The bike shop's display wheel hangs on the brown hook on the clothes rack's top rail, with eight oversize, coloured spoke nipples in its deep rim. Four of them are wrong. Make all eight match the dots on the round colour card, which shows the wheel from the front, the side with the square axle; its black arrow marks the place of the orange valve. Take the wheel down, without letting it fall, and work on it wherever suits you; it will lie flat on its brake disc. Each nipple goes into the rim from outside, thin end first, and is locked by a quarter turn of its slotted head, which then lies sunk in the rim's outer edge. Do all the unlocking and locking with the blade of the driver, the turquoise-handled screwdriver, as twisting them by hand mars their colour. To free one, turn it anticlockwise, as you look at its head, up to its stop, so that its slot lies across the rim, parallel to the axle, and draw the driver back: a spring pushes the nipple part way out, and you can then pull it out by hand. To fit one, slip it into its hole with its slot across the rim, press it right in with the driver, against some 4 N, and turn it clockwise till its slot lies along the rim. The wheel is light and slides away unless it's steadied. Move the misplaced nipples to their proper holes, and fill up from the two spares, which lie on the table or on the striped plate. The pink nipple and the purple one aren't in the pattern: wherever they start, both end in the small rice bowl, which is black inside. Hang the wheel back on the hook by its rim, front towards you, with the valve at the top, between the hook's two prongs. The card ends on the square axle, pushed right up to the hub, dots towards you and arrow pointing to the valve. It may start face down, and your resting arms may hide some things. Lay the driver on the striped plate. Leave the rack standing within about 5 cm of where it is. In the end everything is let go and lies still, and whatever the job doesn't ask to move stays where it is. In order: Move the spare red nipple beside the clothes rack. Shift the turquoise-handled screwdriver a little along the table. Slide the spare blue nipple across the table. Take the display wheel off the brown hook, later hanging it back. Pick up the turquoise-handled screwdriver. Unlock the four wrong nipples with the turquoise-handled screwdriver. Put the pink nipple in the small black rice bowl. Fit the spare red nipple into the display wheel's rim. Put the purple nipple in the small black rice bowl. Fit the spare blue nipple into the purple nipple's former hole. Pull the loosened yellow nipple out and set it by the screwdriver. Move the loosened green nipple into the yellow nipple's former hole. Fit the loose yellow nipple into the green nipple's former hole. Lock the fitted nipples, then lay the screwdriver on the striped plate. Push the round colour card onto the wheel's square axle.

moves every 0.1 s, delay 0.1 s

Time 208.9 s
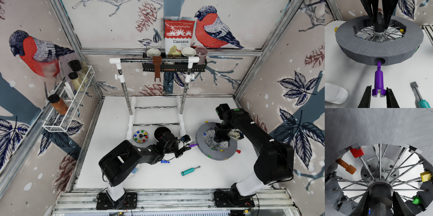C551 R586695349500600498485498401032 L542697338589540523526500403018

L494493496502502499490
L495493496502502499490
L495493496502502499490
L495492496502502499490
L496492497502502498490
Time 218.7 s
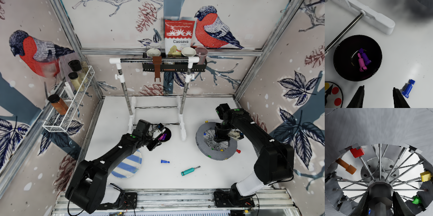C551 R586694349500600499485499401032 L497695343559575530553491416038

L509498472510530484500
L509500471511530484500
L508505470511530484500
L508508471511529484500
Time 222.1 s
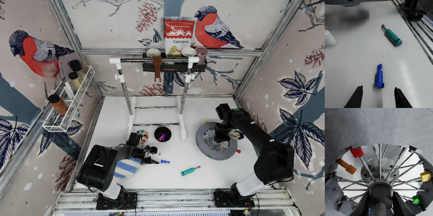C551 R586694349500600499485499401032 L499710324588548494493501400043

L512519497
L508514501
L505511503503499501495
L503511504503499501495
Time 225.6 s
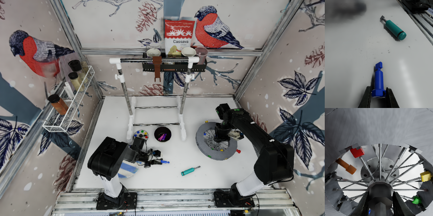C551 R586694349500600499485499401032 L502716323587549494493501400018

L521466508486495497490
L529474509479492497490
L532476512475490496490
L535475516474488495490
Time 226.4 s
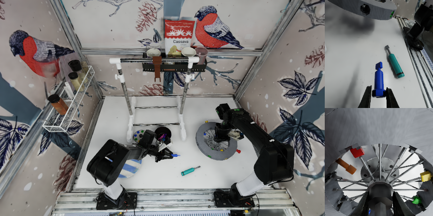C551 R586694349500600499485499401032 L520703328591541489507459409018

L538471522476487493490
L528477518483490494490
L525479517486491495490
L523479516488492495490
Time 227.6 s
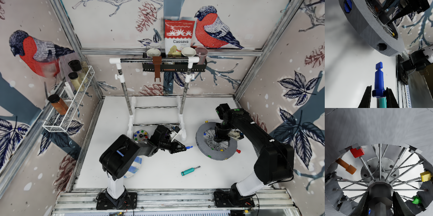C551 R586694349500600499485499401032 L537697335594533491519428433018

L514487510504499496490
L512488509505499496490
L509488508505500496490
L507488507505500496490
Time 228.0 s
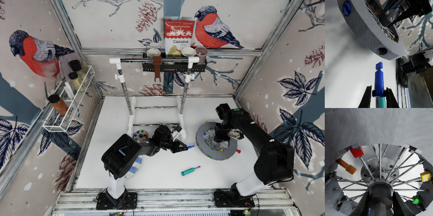C551 R586694349500600499485499401032 L539697336594532492519428434018

L507488507504500496490
L506488507504500497490
L506488507505500497490
L505489505504500497490
L503493503503500498490
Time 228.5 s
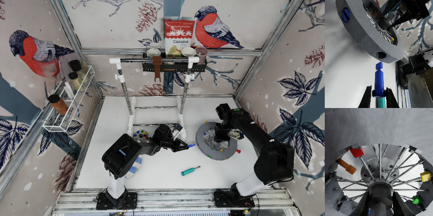C551 R586694349500600499485499401032 L540695338595531493518429432018

L502497501
L501498500
hold
hold
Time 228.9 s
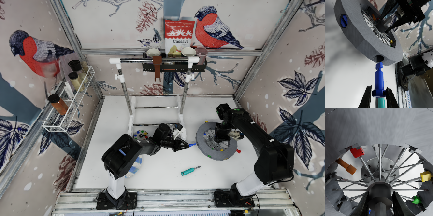C551 R586694349500600499485499401032 L541694338595530493517429431018

hold
R498500500
R495500500
R492500499
R489500499
R487500498
R487500498
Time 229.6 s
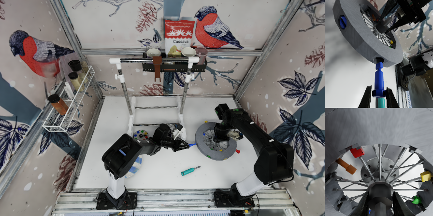C551 R584694349500600499486499401032 L541694338595530493517430431018

R490500498
R490500498
R490500498
R490500498
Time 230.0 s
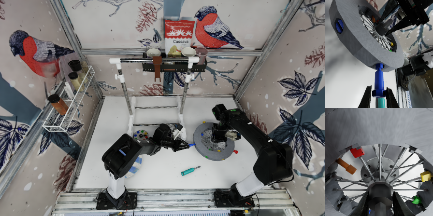C551 R581694348500600499486499401032 L541694338595530493517430431018

R493500499
R496500500
R497500500
R497500500
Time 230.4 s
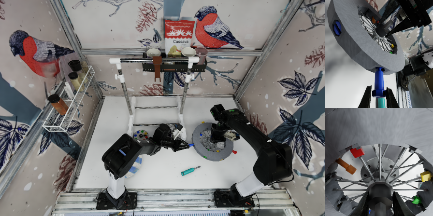C551 R580694348500600499485499401032 L541694338595530493517430431018

R497500500
R498500500
R498500500
R498500500
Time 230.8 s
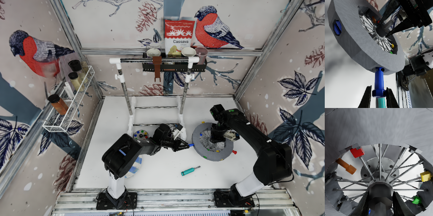C551 R579694348501600499485499401032 L541694338595530493518429431018

R498500500
R498500500
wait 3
R495501498
R491501498
R489501497
R489501497
R493501498
R494501498
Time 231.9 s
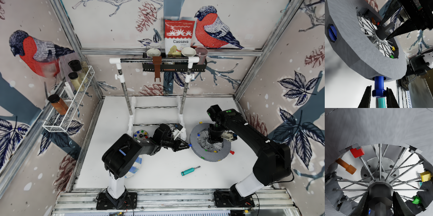C551 R575694347500600499486499401032 L541694338595530493518430431018

R495501498
R497501498
hold
hold
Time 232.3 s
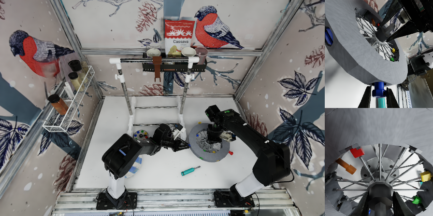C551 R574694346500600499485499401032 L541694338595530493517430431018

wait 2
R503501501
R505501501
R504501501
R504502501
R504501501
R504501501
R504501501
R504501501
R503501501
R502501501
hold
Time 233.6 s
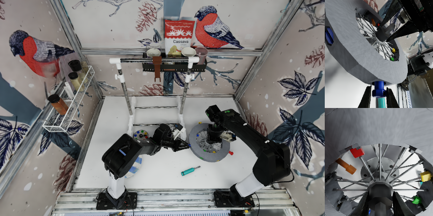C551 R574694347500600499485499401032 L541694338595530493517430431018

hold
hold
hold
hold
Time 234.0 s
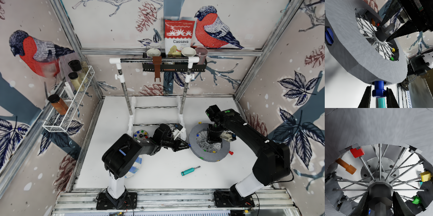C551 R574694347500600499485499401032 L541694338595530493517430431018

L500500500500500500516
L500500500500500500516
L500499500500500500514
hold
hold
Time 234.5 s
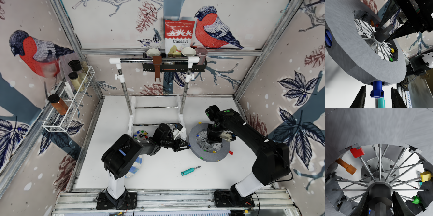C551 R574694347500600498485498401032 L541693338595530493517430431033

hold
R505499500 L494502498
R509499501 L487502497
R521499504501492500490 L487502496504500501500
R529499506501484499490 L488502497508500502500
R529499505501477499490 L496503499514499504500
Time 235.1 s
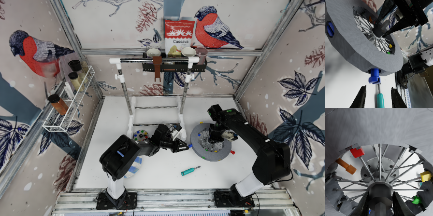C551 R580694348500600498488498401032 L538693336595529493516432428033

R524499504501473499490 L500505501517498505500
R512499501501472500490 L504508503519497506500
R504499499501473500490 L505510503520497507500
R499499498501465500490 L505511504520497508500
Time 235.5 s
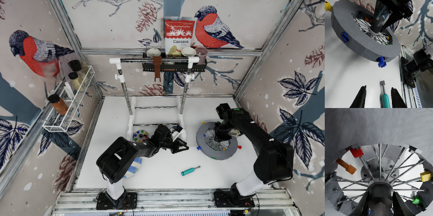C551 R587695350501600499511499401032 L539692336595532499517446417033

R498499499501456500490 L504509505521496508500
R498499498501449500490 L504509506521496508500
R499499498501445500490 L504508506522496508500
R499499498501443500490 L504509506522495508500
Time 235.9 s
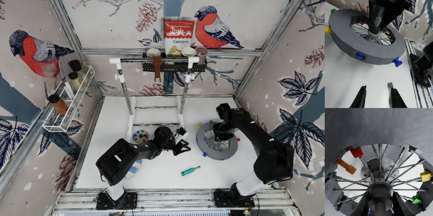C551 R586695350502600500551499414032 L542692335593536506519465408033

R498499498501443500490 L504509506522495508500
R498499499501442500490 L504508507522495508500
R498499499501442500490 L504506508523495507500
R498499499501453500490 L505504509520495506500
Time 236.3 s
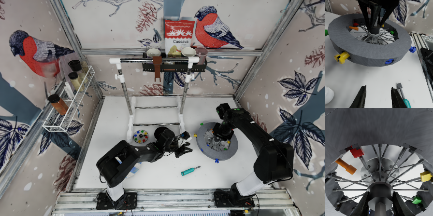C551 R585695350502600501589498454032 L544693335591540514522486403033

R498499499501464500490 L506503510517496504500
R498499499501475500490 L505502510514496503500
R498499499501484501490 L506502511510496502500
R498499499501491501490 L508503510506497502500
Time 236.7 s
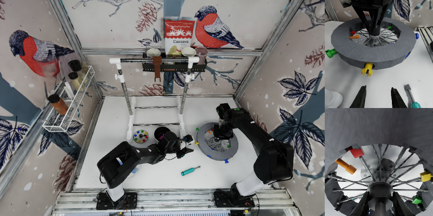C551 R585695350503600502598498481032 L546693335589539521523500403033

R498499499501495501490 L508504509503497502500
R497499499 L507505509502497502500
R498499499 L504508508501497502500
R498499499 L502511507500497503500
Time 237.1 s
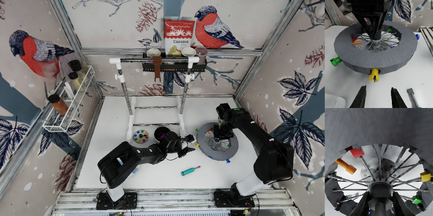C551 R585695350503600502599498485032 L547691336590538522523502403033

R498499499 L502511506500497503500
R498499499 L502510506500497502500
L502508505
R499498501 L501504504
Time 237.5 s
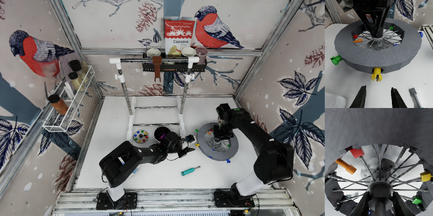C551 R585695350503600502599498486032 L548694337588541524525502403033

R499499501 L501499503
L501497501
L501498500
hold
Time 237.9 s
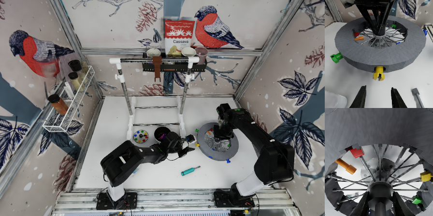C551 R585694350502600503599498486032 L548694338588540525526503403033

hold
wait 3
L502501500
L504502500500501499500
L508504501500501498500
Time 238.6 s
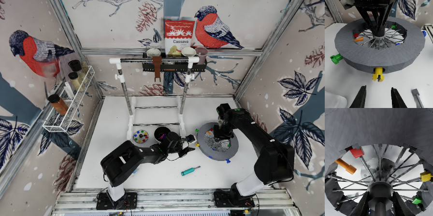C551 R585694350502600503599498486032 L548694338588540525526503403033

L510505502500501497500
L510504502499501497500
L509500502499501497500
L509496501
